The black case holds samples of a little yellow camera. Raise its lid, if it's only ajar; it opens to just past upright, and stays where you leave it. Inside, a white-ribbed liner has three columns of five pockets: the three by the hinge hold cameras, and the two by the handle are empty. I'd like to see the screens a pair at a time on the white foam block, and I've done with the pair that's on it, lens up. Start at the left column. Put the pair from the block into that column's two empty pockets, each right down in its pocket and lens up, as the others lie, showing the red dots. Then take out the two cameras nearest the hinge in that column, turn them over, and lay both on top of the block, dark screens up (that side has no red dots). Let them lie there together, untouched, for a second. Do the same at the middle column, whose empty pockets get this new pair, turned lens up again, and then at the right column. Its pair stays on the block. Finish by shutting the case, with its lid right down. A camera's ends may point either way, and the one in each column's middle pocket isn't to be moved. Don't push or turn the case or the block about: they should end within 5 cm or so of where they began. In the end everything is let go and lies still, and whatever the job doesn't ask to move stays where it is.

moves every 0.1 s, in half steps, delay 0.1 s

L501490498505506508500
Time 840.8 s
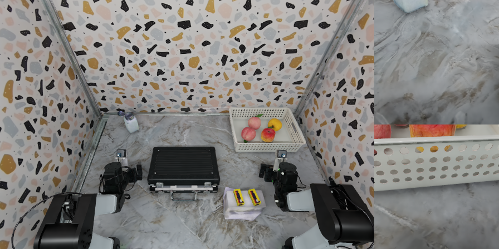C547 R601701380519545587598493483094 L438699377499545589600498502094

L502480497509514515500
L507460493521528530500
L511438490533542545500
L515422488543552556486
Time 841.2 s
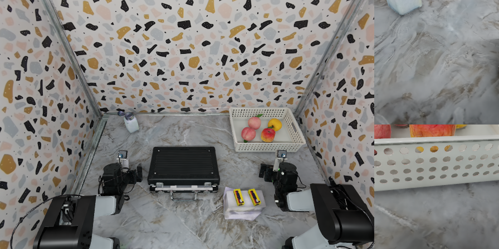C547 R601701380519545587598493483094 L438698376502543590600506495094

L520414487550558563486
L527420479553564566492
L532428473553566569500
L535440463554568572500
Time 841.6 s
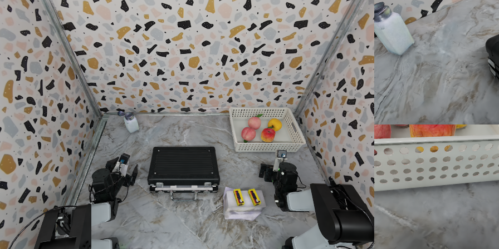C547 R601701380519545587598493483094 L438690373516528595591534475081

L540448456554570572500
L543466444554572572500
L543478435555572573500
L547494426554572572500
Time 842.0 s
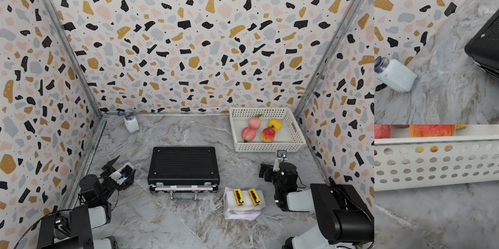C547 R601701380519545587598493483094 L440684368536516592565566463081

L549508422550572570500
L550516428546566562500
L552524433540562556500
L555524450533552545500
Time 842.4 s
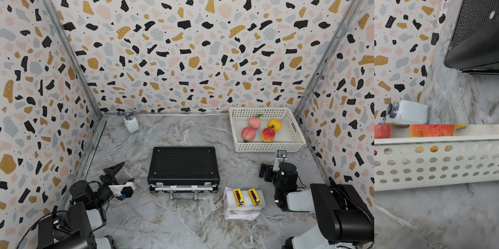C547 R601701380519545587598493483094 L444685359558512581528590467081

L555522466529544537500
L548514488520532525500
L541512502512522515500
L525506506506512506500
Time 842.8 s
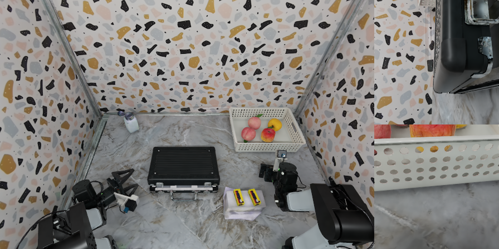C547 R601701380519545587598493483094 L451688354570514570505597476081

L510500506505504503500
L500494507
L500496504
hold
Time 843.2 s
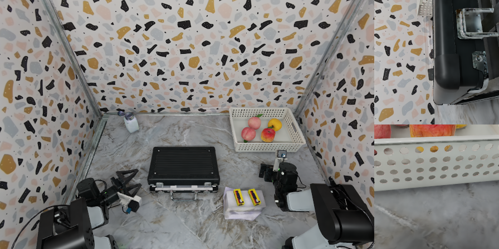C547 R601701380519545587598493483094 L454689355572514568501598478081

hold
hold
hold
hold
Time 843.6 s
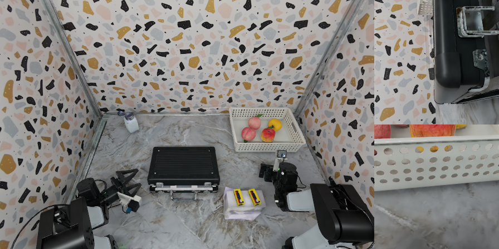C547 R601701380519545587598493483094 L454689355572514568501598479081

hold
L512510515
L523520527
L526518530
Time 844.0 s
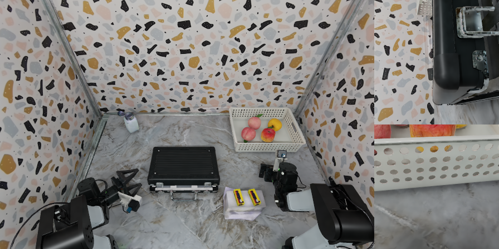C547 R601701380519545587598493483094 L455690356573514567502597477081

L517500530508496503500
L504484524511494505500
L498484518511496505500
L497488512508496503500
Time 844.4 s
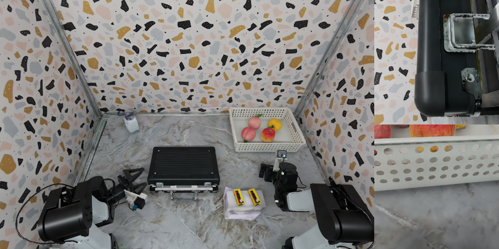C547 R601701380519545587598493483094 L458693359573515567502597476081

L498492506
L510496514
L520500520
R501480491 L533504533
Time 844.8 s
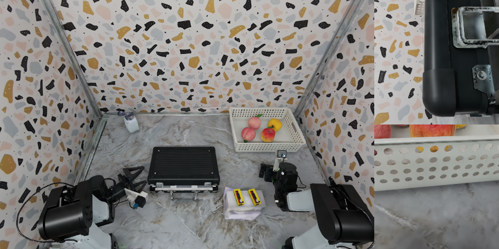C547 R601701380519545587598493483094 L459692360573514567502597477081

R501460484 L536504544
R486426458494488494500 L530500545
R473404438488476490500 L524498541504494500500
R448424417471456479500 L514476535501492498500
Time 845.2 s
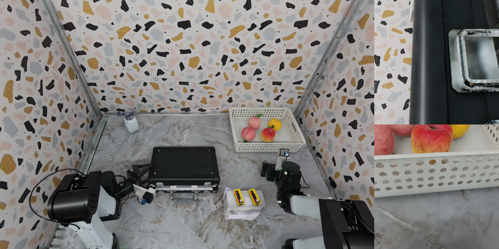C547 R600692376518543589598492484094 L466694365574515565501597476081

R427456409453440470500 L508460531498494496500
R415500403438428463460 L499446532485492486500
R405526395429422459460 L491442532473492476500
R406532391431420459460 L487440535467492467500
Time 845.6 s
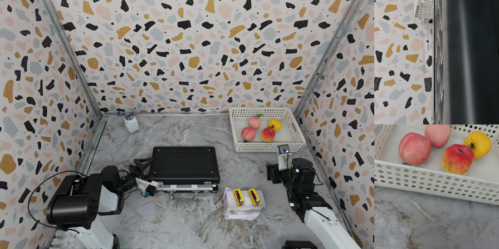C547 R591677366502550586597478511066 L467690370573516567505596472081

R406524391436418459474 L488436537464492463500
R410516391440418460483 L489436540462492459500
R414508393443420459500 L488434542462492459500
R414508396443420459500 L487434544463490458500
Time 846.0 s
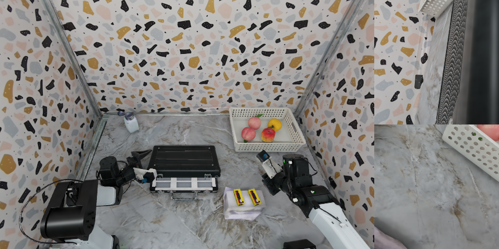C547 R576677354483574566578469555030 L466684375573517566521586454081

R416508397446422459500 L486434545465490459500
R413508402449426458500 L486438545467490462500
R409506404450428456500 L487440544470492465500
R395508419453432458500 L487450535478494472500
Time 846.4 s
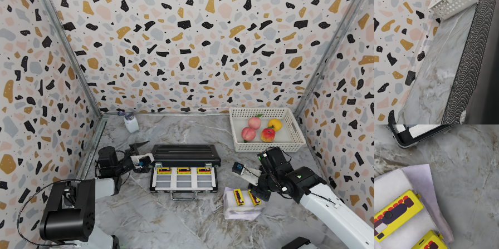C547 R558677341477590536540476588030 L465678382573517567538570440081

R385510432456438460500 L490460527482496477500
R378518461468456468500 L491468518491498485500
R373522483477470476500 L493470512498498489500
R378530510488486485500 L495470508504500493500
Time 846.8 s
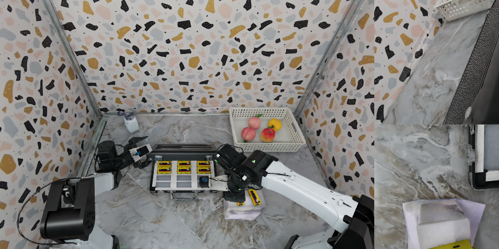C547 R535680334485598510505490599030 L465676385572518567546559434081

R379536527494498491500 L495470508508500495500
R396546533496504495500 L495468508509500496500
R405554537 L495468508509500496500
R431556534 L495470508511500498500
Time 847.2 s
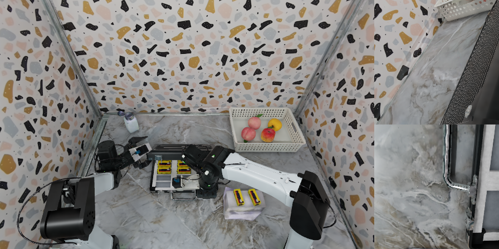C547 R515688338490599505499495600030 L464676385572518567548556433081

R447556531 L496472507510502499500
R467546522 L498478503509502501500
R475536517 L499484502507502500500
R484520511 L501490498
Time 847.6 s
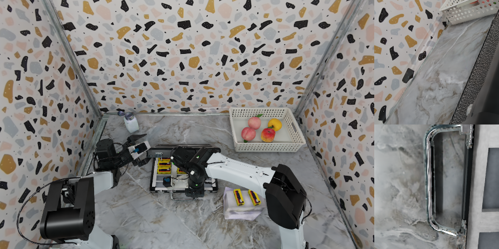C547 R508697343490599505501495600030 L464674386572516567549557434081

R491508506 L500494500
R496502502
hold
hold
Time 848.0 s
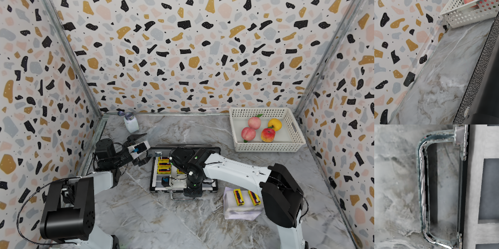C547 R506698344489599506501494600030 L464673386573515567548558434081

hold
hold
R502504497
R506504494
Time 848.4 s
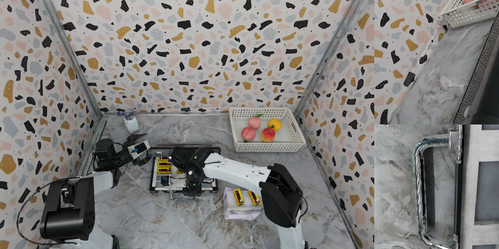C547 R506698344489599506501494600030 L464673386573515567548558434081

R506502494
R503502495
hold
hold
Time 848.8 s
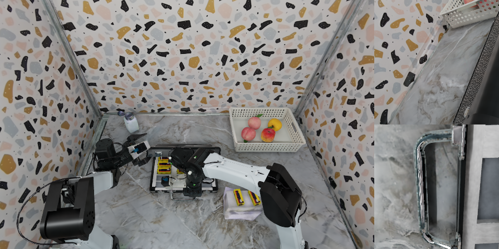C547 R506699344490599505501495600030 L464673386573515567548558434081

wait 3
R484522499506498509500
R468544499512498515500
R473556497510498511500
R480546502505500508500
